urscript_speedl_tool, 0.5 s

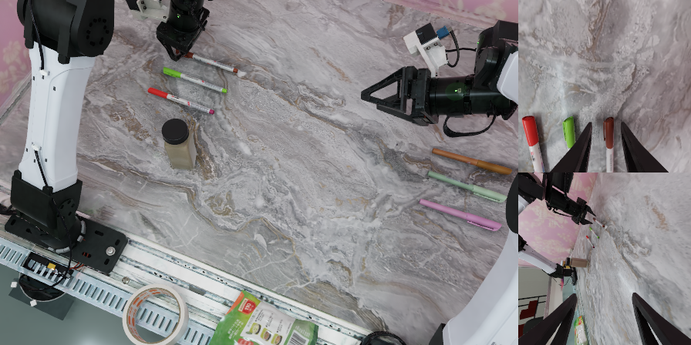R 196 586 417, -83 48 28, 55 79 27, 72. L -165 684 616, -27 96 8, 38 3 92, 36. Camera 703, 0 90 44, 100 0 0

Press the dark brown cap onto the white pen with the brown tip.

speedl(in_tool([0.000, 0.000, 0.000, 0.00, 0.00, 0.00]), a=5) # right
rq_move(50) # right
speedl(in_tool([0.028, 0.000, -0.094, 0.00, 0.00, 0.00]), a=5) # left
rq_move(75) # left
